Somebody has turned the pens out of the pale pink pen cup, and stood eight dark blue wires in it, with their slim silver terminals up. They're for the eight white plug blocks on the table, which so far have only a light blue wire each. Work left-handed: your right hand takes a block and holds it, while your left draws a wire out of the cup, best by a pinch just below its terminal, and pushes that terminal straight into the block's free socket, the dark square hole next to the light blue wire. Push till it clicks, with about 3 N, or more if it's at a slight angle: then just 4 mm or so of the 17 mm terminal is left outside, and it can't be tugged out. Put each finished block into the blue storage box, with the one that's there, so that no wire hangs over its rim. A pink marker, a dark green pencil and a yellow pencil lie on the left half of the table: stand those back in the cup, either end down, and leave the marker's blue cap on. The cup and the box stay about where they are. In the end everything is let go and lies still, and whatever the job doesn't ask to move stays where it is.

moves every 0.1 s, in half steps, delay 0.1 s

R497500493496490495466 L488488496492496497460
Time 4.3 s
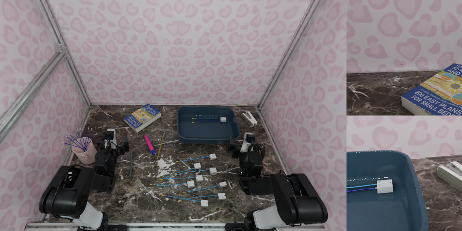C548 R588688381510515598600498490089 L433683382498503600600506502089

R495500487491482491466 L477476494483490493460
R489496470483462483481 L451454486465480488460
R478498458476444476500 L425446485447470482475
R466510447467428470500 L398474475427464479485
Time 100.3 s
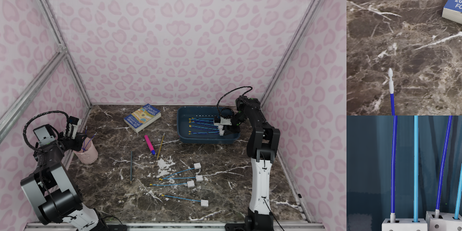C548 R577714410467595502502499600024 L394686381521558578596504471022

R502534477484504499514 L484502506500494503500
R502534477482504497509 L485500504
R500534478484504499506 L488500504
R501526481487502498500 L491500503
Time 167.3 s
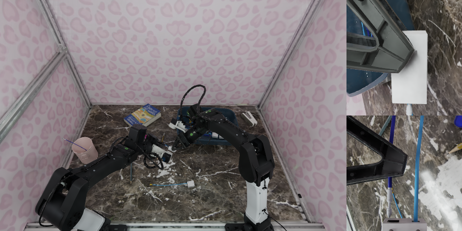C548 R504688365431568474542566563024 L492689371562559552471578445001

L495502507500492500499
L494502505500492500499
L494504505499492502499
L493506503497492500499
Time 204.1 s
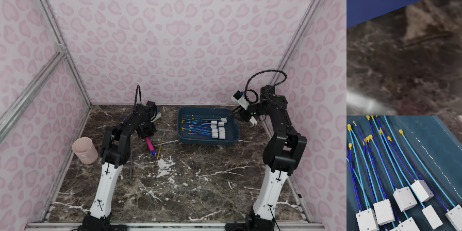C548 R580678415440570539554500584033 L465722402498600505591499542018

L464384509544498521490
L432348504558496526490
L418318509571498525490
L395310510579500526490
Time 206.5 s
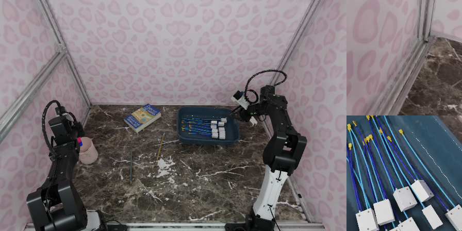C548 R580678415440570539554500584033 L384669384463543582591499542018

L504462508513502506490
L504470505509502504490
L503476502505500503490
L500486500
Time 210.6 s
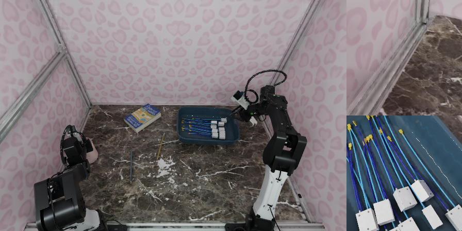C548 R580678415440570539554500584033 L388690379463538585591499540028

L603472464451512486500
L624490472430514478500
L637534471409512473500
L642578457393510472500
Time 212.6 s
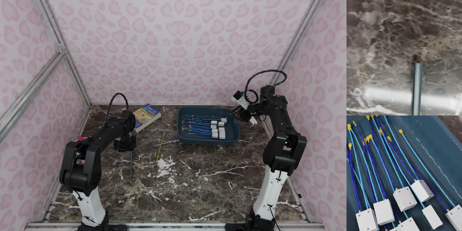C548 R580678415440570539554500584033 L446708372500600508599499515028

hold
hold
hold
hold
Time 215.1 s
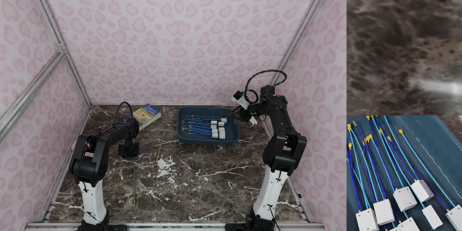C548 R580678415440570539554500584033 L448722369501600496599500513028

L525420393516500501500
L527424385520496502500
L517450409515492503500
L506468436512490504500
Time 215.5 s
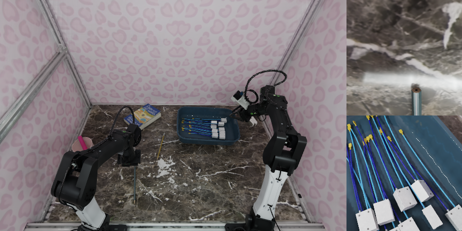C548 R580678415440570539554500584033 L454712352502600503600498508028

L495482472507490505500
L489490488504490505500
L490488500505492503500
L490490500505494503500
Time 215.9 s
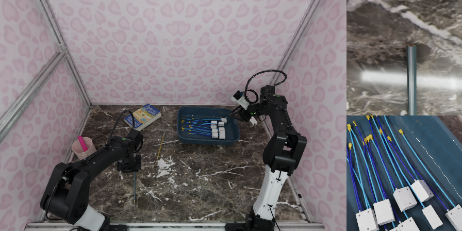C548 R580678415440570539554500584033 L455710347502600505599498510028

L490490500505494503500
L490490500505496503500
L493490500
L496492499
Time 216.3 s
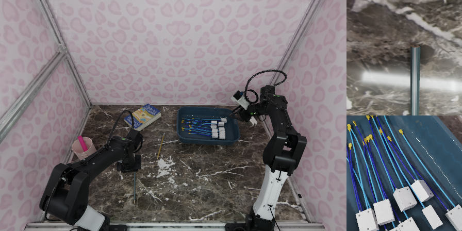C548 R580678415440570539554500584033 L454710347501600507599499512028

L497496498
hold
hold
hold
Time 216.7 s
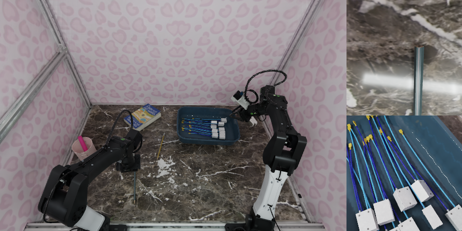C548 R580678415440570539554500584033 L454709347500600508599499513028

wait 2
L503514502496500499500
L507526505491500499500
L511550505485500497500
L514570508481502496500
L516572509485502494500
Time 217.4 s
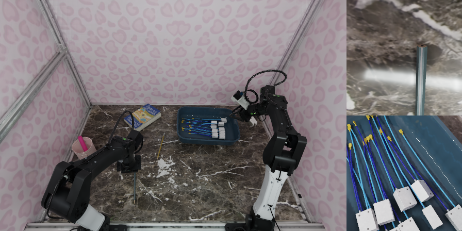C548 R580678415440570539554500584033 L454714346499600501599501513028

L516566509490502493500
L513548509497502493500
L510534510500502493500
L508522510502502494500
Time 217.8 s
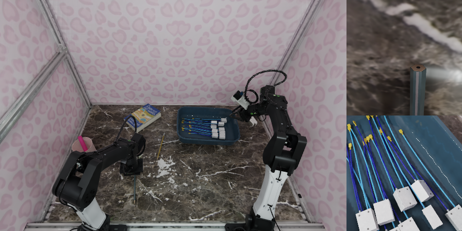C548 R580678415440570539554500584033 L455721346499600497599501513028

L506516509
L507512507
L505512506
L505512503
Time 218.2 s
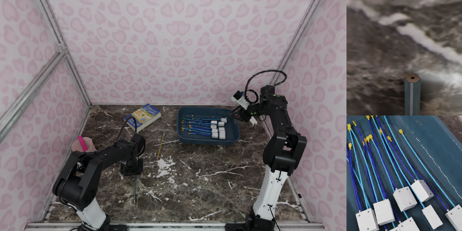C548 R580678415440570539554500584033 L455722347500600498599500513028

L503510502
L502506501
L500506503
L500506503
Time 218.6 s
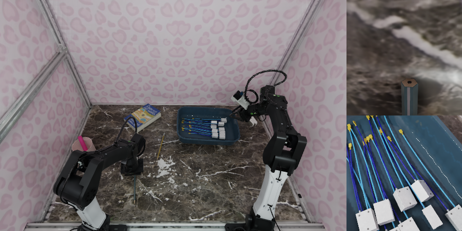C548 R580678415440570539554500584033 L456723347501600498599499512028

L500506503
L500506503499500502471
L500506503499500502471
L502506501498500499490
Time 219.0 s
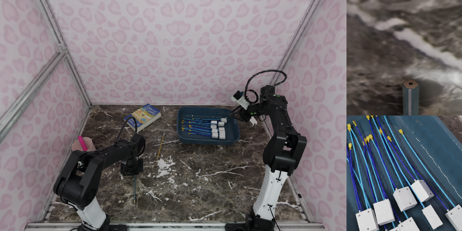C548 R580678415440570539554500584033 L455723347501600498599500512008

L502506501498500499494
L502506501498500499494
L502506501498500499494
L489490488499500509494
L478472475499498516494
L465432483515494518494
L455392495531490519494
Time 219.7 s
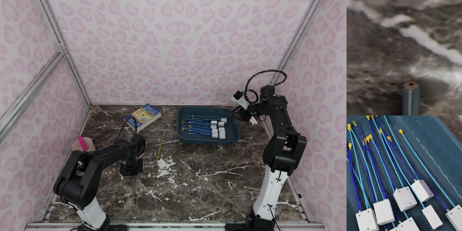C548 R580678415440570539554500584033 L454722346499600497599502512006

L437356527553486515494
L420346552565484516494
L398344566568482518494
L383340577571482520494
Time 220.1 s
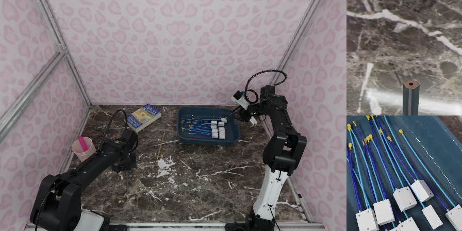C548 R580678415440570539554500584033 L444700351493596526598502520006

L381334580573484521494
L383328584576488521494
L385322588577490522494
L385318591579492523494
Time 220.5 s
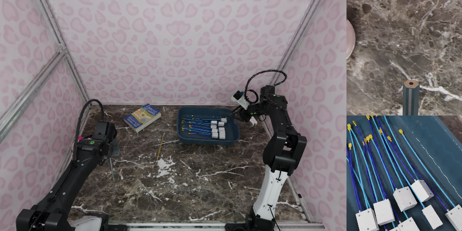C548 R580678415440570539554500584033 L427682360483585551595501530006

L376330594574496523494
L370340595573498521494
L359364597564500520494
L358384603556504522494
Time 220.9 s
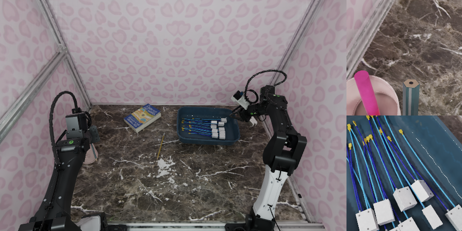C548 R580678415440570539554500584033 L405665371470565570592499539006

L373412594547506520494
L388428583542508520494
L438448554533508516494
L472462534525506513494
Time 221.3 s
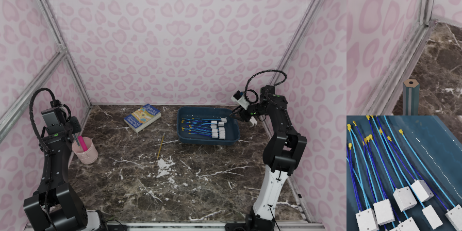C548 R580678415440570539554500584033 L382663382465555576590498543006

L498454520521506512494
L502460514518504510494
L503462509514504508494
L503462509514504508494
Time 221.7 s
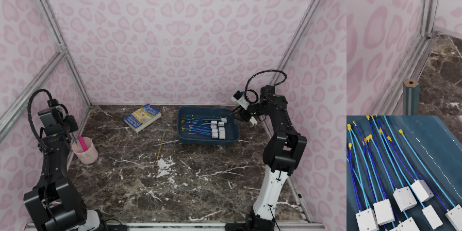C548 R580678415440570539554500584033 L380662385465550579591498541006

L504464508513502506494
L503466507513502506494
L504468505511502505494
L503474502508502506494
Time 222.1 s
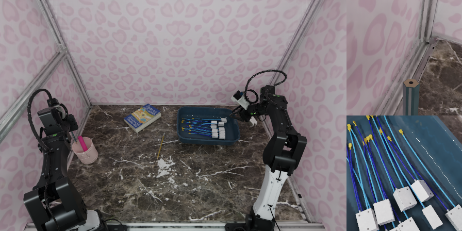C548 R580678415440570539554500584033 L380661385465548581591498541006

L504480501505502503494
L503488500
L501496498
hold
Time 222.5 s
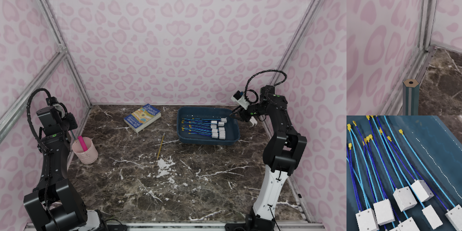C548 R580678415440570539554500584033 L380658386464545582592499540006

hold
L500498503506500502494
L499496504513500506494
L501528496511500505494
L501556488508500503494
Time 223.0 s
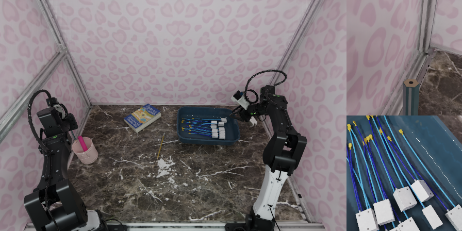C548 R580678415440570539554500584033 L380659385464542583592499540006

L503580482
L504586481502500501494
L501576481
L497564483505498503494
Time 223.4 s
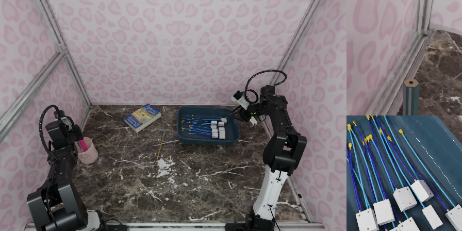C548 R580678415440570539554500584033 L383675382466545583592499539006

L492550490505498503494
L490546493505498503494
L491538496502498501494
L493540495498498499494
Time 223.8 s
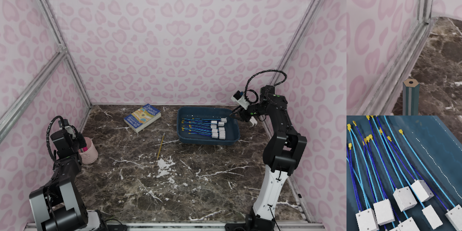C548 R580678415440570539554500584033 L383684379465543583592499539006

L492526497
L493518500
L493516500
L491518499
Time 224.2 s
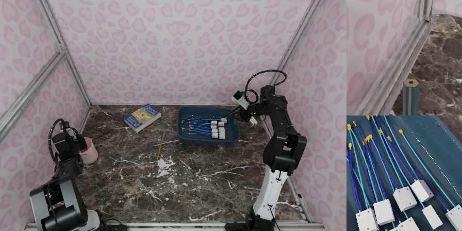C548 R580678415440570539554500584033 L383685379465543583592499539006

L492522497495498497514
L492522497495498497508
L495518497497498498506
L498512499
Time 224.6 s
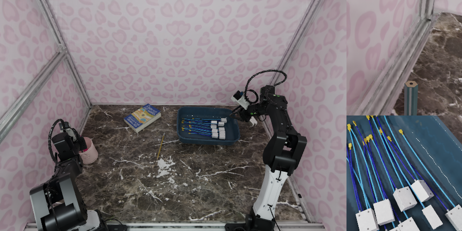C548 R580678415440570539554500584033 L383687379465544583592499540015

L498504499
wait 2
L504488491
L508478481
L539466476494504498513
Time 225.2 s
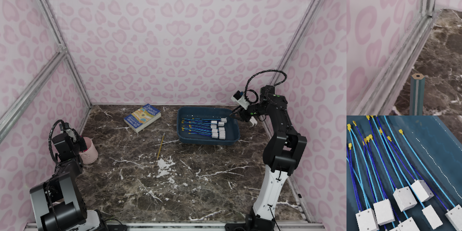C548 R580678415440570539554500584033 L382688378465544582592499540014

L569456475487508498513
L612468493473514496507
L642482513465520495500
L657498527453520494500
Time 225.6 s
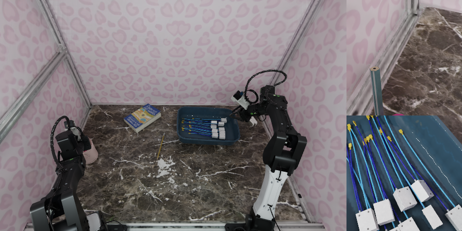C548 R580678415440570539554500584033 L395681377471548583594501533026

L659512523449516493500
L655528523443514494500
L651544518442512496500
L646560514442512499500
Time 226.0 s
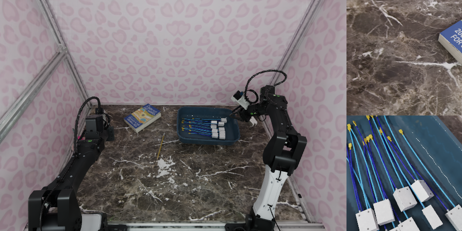C548 R580678415440570539554500584033 L424680386487565575599503514026

L645570513445512498500
L641578515447512499500
L639580517450512499500
L641578518451514500500
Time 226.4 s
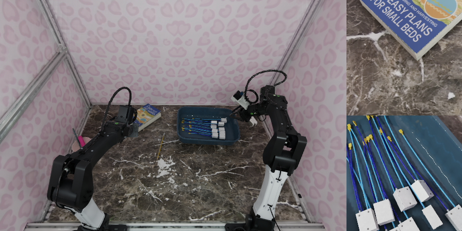C548 R580678415440570539554500584033 L451691393497582557600504500026

L642578516452516498500
L642574513452516498500
L636572507452518498500
L604556494458514500500
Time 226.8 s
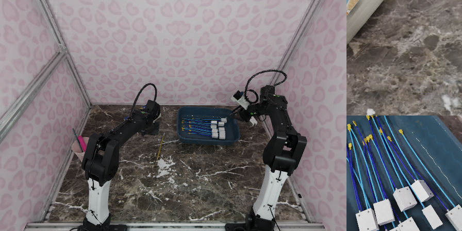C548 R580678415440570539554500584033 L475703402503592539599502488026

L570542480464510502500
L527522468473502503500
L507510466481500503500
L496504468487498505500
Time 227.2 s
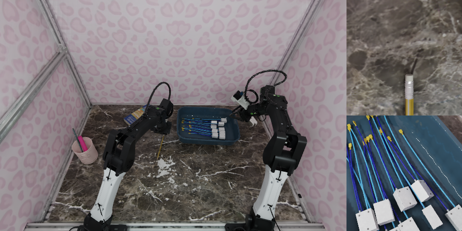C548 R580678415440570539554500584033 L489710404507596528598498481026

L496502475489498505500
L498502479492498504500
L497500481492498504500
L499500484493498503500
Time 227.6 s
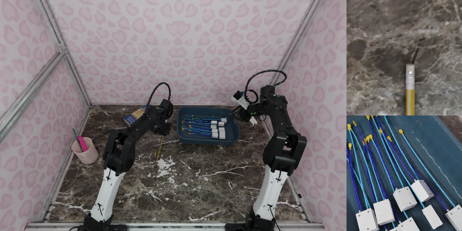C548 R580678415440570539554500584033 L488710402507596526598498481026

L497498491
L501496496
hold
hold
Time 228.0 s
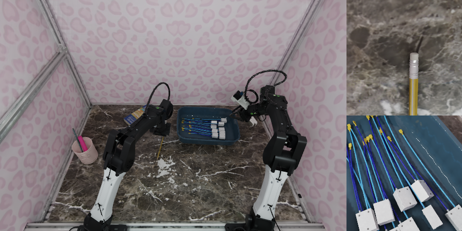C548 R580678415440570539554500584033 L487710401505597523598499483026

hold
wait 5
L500514503496500502500
L502528504489502502500
L503552502482504505500
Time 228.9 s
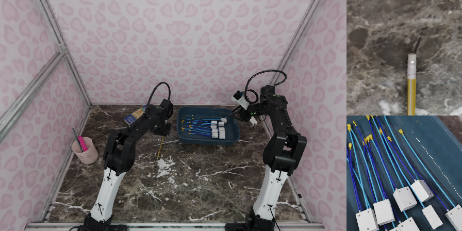C548 R580678415440570539554500584033 L488710401505597523598499482026

L502574494474504506500
L496578485474504506500
L494570481478504504500
L491546482486504502500
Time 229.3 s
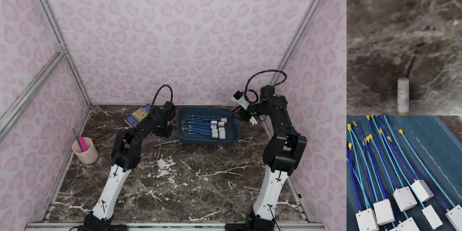C548 R580678415440570539554500584033 L490720403503599515598499482026

L494526488493504500500
L494518491494504501500
L494518491494504501500
L494518491494504501500
L492518490494504501500
L492518490494504501500
L492518490494504501500
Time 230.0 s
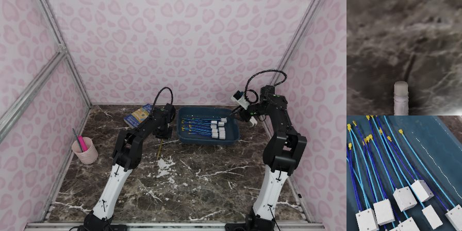C548 R580678415440570539554500584033 L490722402503599512598499481026

L495518489
L495518489
L494518488494502501473
L492518490494502501473
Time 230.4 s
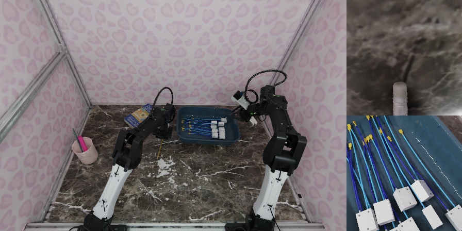C548 R580678415440570539554500584033 L490722402503599513598499480018

L495518487494502501490
L496518488493500500494
L496518488492500501494
L495516487492500501494
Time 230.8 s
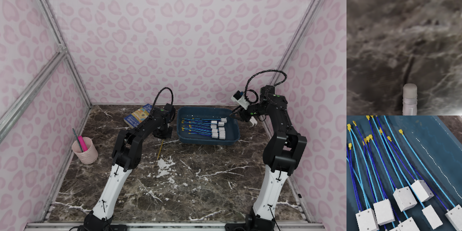C548 R580678415440570539554500584033 L490722402503599513598499480006

L494496501505498503494
L492478514518494505494
L473436508533488506494
L453394501543482508494
